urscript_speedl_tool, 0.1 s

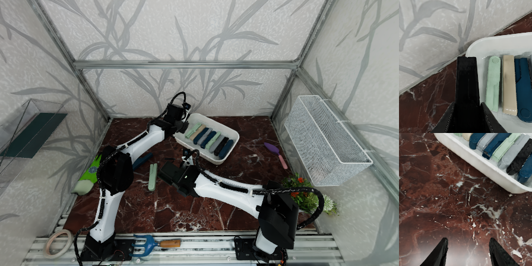R -39 663 313, 3 79 61, 100 -7 5, 47. L -97 649 621, 16 62 77, 87 28 -41, 30. Camera 795, 0 77 64, 100 0 0

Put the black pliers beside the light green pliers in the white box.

speedl(in_tool([-0.037, -0.042, -0.016, 0.11, 0.02, -0.07]), a=5) # right
rq_move(128) # right
speedl(in_tool([0.000, 0.043, 0.139, -0.14, 0.12, 0.45]), a=5) # left
rq_move(193) # left
